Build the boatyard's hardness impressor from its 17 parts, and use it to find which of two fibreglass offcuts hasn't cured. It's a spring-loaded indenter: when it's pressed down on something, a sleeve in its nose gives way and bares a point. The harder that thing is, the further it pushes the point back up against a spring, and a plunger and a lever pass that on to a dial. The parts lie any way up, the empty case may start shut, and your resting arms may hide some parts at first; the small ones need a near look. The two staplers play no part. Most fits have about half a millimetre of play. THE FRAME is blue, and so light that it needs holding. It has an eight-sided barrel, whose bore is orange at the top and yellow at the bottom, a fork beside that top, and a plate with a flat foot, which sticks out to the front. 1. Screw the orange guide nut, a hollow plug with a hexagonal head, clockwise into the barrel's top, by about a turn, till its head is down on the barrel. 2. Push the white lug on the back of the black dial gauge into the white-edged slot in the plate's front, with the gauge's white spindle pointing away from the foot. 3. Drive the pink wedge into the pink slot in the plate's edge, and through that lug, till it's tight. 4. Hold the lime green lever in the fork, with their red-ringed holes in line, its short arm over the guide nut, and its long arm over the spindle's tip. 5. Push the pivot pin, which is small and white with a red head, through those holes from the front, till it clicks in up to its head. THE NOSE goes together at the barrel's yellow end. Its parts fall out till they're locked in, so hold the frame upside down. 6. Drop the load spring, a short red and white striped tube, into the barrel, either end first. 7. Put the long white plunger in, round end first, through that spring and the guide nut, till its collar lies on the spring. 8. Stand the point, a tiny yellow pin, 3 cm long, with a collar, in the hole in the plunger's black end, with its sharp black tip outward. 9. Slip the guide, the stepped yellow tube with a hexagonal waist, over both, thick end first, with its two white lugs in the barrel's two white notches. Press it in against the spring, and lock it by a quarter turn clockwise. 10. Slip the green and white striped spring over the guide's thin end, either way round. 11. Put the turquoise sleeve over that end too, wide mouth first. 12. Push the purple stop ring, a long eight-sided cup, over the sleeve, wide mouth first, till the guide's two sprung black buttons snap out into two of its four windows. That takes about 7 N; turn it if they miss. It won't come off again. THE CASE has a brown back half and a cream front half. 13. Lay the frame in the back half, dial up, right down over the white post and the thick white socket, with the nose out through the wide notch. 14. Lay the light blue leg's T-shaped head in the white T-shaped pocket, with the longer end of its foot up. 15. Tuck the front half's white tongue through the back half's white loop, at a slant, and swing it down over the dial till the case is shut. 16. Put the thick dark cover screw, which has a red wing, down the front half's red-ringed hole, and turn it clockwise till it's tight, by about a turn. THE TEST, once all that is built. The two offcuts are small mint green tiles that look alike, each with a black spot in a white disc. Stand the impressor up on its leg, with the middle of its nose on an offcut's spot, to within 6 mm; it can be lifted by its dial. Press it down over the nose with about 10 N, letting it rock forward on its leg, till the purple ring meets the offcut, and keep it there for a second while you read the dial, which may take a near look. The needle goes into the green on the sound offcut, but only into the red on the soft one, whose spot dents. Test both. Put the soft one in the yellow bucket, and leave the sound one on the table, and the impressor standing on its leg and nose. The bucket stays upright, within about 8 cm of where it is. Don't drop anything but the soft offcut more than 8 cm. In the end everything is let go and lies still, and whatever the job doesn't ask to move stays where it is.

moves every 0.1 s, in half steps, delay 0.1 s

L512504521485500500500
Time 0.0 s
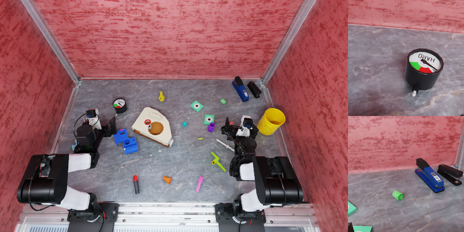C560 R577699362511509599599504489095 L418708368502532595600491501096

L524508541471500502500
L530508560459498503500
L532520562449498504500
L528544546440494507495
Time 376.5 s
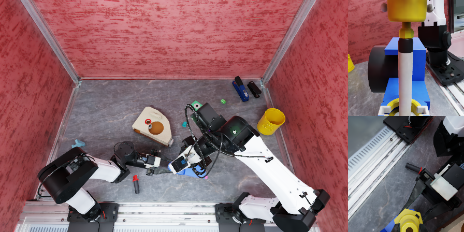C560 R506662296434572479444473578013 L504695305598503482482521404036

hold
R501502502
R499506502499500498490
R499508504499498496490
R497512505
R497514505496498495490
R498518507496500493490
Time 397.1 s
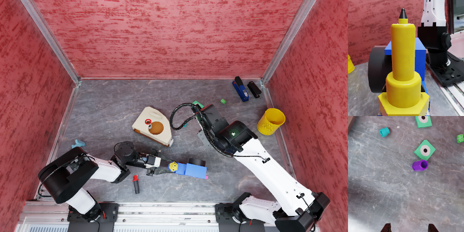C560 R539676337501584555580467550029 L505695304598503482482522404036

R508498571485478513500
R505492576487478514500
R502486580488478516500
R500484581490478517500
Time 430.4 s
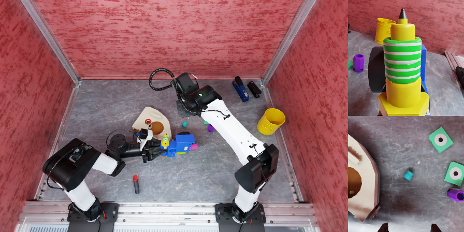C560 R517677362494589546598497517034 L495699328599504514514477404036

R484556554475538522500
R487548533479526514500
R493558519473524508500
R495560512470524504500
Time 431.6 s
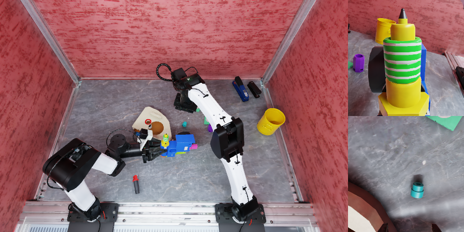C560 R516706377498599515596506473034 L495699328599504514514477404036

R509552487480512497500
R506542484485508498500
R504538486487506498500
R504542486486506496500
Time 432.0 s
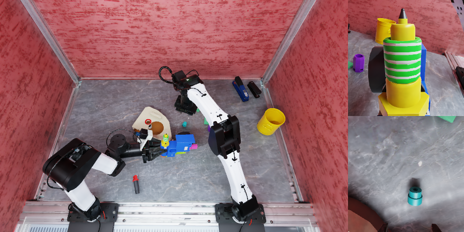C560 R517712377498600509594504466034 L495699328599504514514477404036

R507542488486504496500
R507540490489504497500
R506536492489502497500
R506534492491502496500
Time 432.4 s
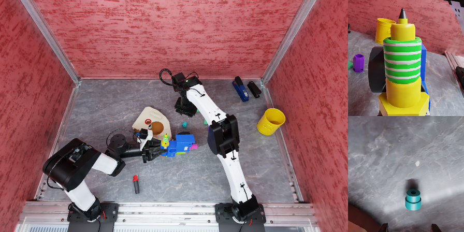C560 R517716377499600505593503463034 L495699328599504514514477404036

R504532493491502496500
R502524493493502498500
R502518491493500498500
R504516491493500498500
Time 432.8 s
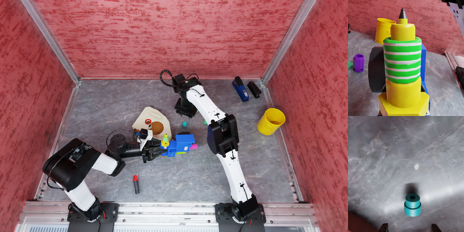C560 R517719377499600504592502462034 L495699328599504514514477404036

R504516491493500498500
R504516491493500498500
R504516491493500498500
R504512491495498497500
R504506493
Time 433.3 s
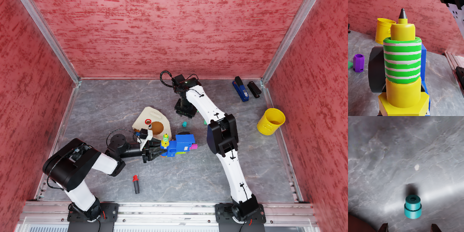C560 R517720377500600503592502462034 L495699328599504514514477404036

R504502493
R503500495
hold
R500496500
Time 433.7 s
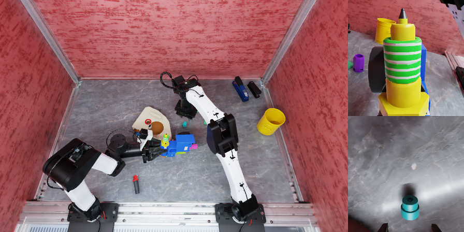C560 R518721376500600501592500462034 L495699328599504514514477404036

R501494502
R501494502
R499494502
R499494502
R499494502
R499494502
R499494502
R499494502
R499494502
R499494502
R499494502
R499496502
R499496502
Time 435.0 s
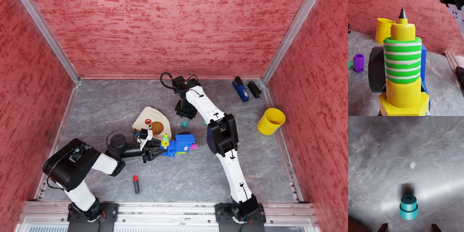C560 R518721376501600501593500462034 L495699328599504514514477404036

hold
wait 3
R502518499500502500500
R502534499500504500500
R502544499
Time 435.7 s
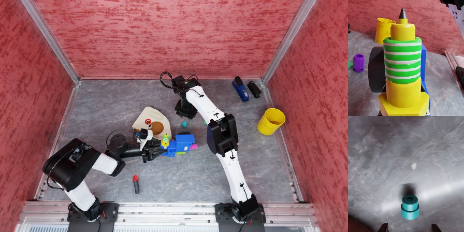C560 R518722376500600501593500462034 L495699328599504514514477404036

R501540502
R498530507504504501500
R498526507505504503500
R498522507504504501500
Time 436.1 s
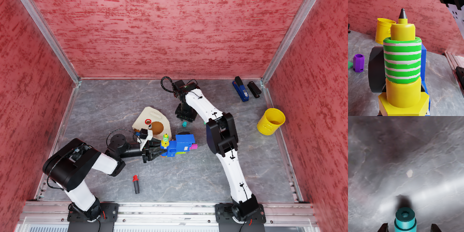C560 R518728375501600499593499462034 L495699328599504514514477404036

R497518505
R498516507
R499520502
R500526500
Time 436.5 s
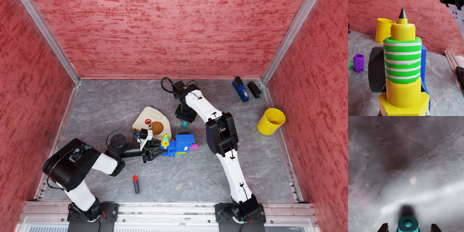C560 R518730376501600501592500462034 L495699328599504514514477404036

R501524498
R500518500
R500514500
R499512498
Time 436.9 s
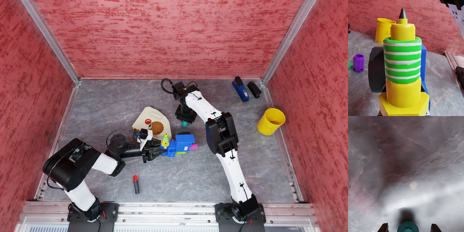C560 R518731376501600501592500462034 L495699328599504514514477404036

R501512498
R501512498
R501510498
R500506500
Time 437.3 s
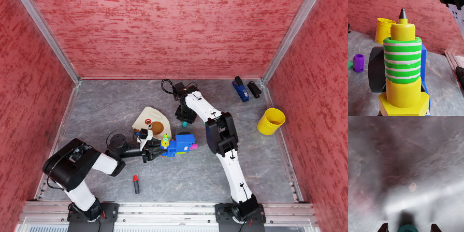C560 R518732376501600501592500461034 L495699328599504514514477404036

hold
hold
hold
R501502498
R501502498
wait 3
R499502498500500500467
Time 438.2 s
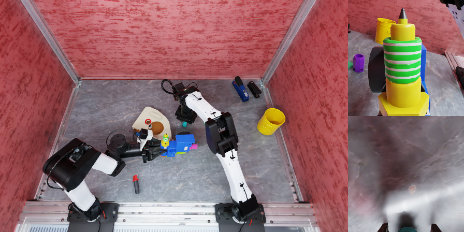C560 R518733376501600501592500460034 L495699328599504514514477404036

R499502498500500500467
R500500500500500500484
R500500500500500500484
R500500500500500500484
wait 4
R501486498 L518500476500508500490
R503470497 L534500453500516500490
R499440496502498501490 L538500443500520500490
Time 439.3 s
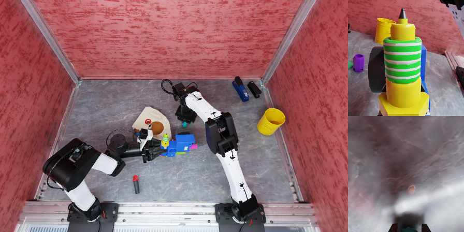C560 R518733376501600501592500460018 L496699327599504513514477404036

R494412493505494503490 L537500441500522500490
R489394497509492504490 L527500457500516500490
R489376497514490506490 L521500465499512498490
R488366493519488507490 L517500472499510498490
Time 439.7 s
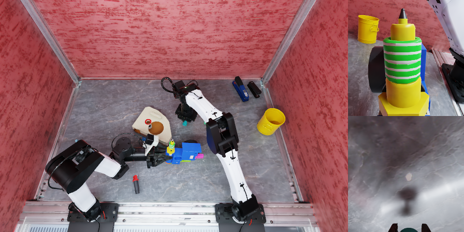C560 R518727375501600501592499461018 L501699320600504504505477403036

R488364487519486507490 L516500475500510500490
R487366485521484507490 L510502483500506500490
R489370482521484509490 L507504488
R492374479521484507490 L505504490
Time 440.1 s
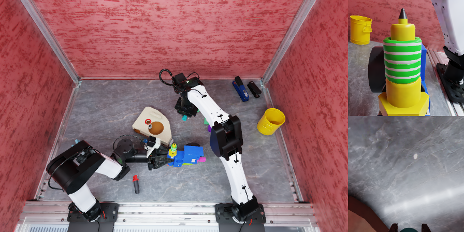C560 R517711374498600509594505465018 L503699317600503501502477403036

R490376474523482508490 L504504493
R490376472528480511490 L504504493
R487382470528478511490 L504504493
R484400467533474513490 L502504493
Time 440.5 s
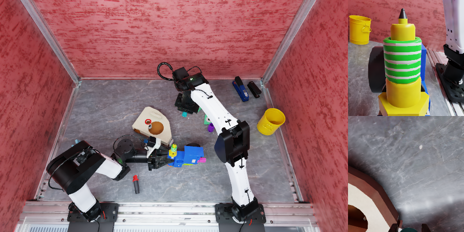C560 R516696370494598517596510473018 L503699317600503500501477403036

R477416471540472516490 L501504496
R474442468544470516490 L499504498
R466446476554468520490
R465452481559468523490
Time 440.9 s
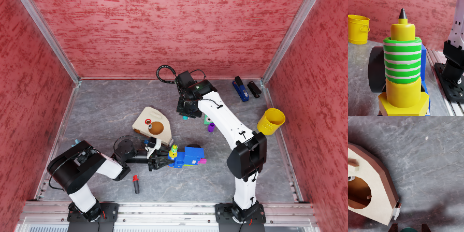C560 R516689361488595527598517486018 L503699316600503500500477403036

R466452483562468526490
R466448483564468527490
R465444481566470527490
R462430482566470527490
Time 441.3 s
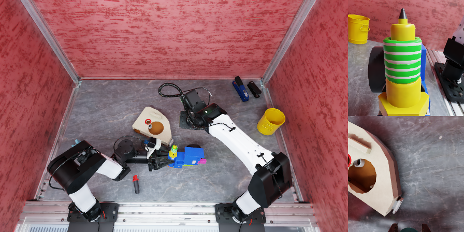C560 R515690351476587543597525504018 L503699316600503500501477403036

R460418482566472529490
R460402484566472529490
R461394480565474529490
R462386476565474529490
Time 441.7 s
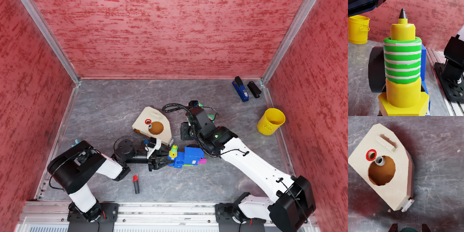C560 R513686344461572558592530524018 L503699316600503500501477403036

R465384471563476530490
R472388466563478530490
R475392463561480530490
R478400460561480532490
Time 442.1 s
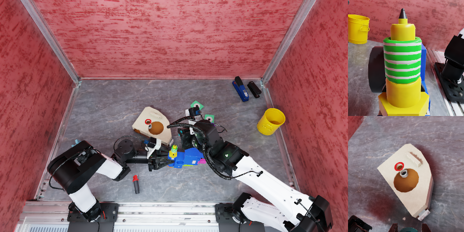C560 R510676336447552567585531543018 L503699316600503500501477403036

R479406456562482534490
R480420454560484535490
R481426455558486535490
R485428471549490532490
